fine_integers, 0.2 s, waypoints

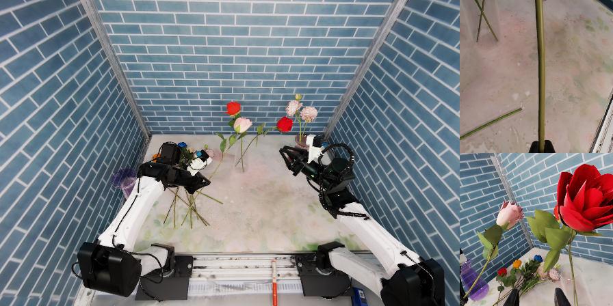R 310 -143 360, 71 70 10, 69 -65 -32, 28. L 248 150 241, 25 -69 -68, -79 -55 28, 4. Camera -145 73 876, 65 -2 -76, -1 -100 1
31036,-14280,35955,-16645,-3792,-15971,2815,24804,14993,24149,22293,-9950,7393,401

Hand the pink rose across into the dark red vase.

28884,-12314,36967,-15837,-3943,-15038,2834,23228,12508,28487,20667,-10272,8082,0
